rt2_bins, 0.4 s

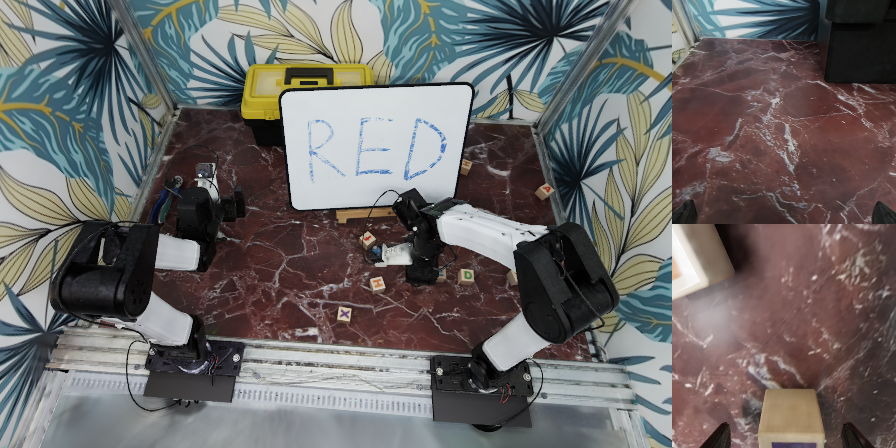R 220 -172 27, -2 -2 -100, 100 -2 -2, 61. L 381 318 85, 91 10 -39, 10 -99 -2, 93. Camera -116 2 841, 49 2 -87, 6 -100 1

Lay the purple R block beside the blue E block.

0 132 101 167 128 128 130 20 128 128 128 128 128 128 0
